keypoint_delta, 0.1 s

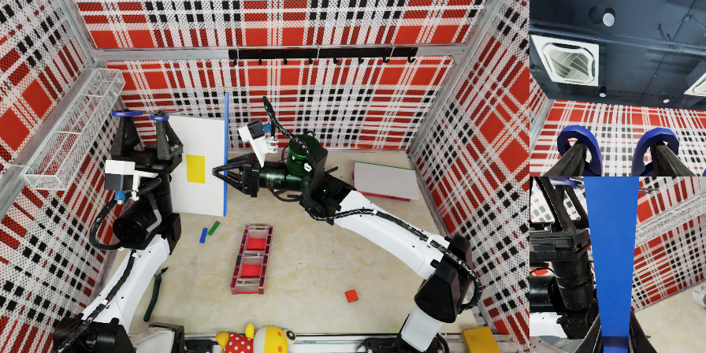R -101 457 395, -99 -4 10, 8 44 89, 16. L -211 310 386, 5 -91 40, 99 0 -13, 57. Camera 890, -1 77 63, 100 1 0

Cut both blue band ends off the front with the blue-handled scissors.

R498515505500518519499506489 L500499501506500498490500498
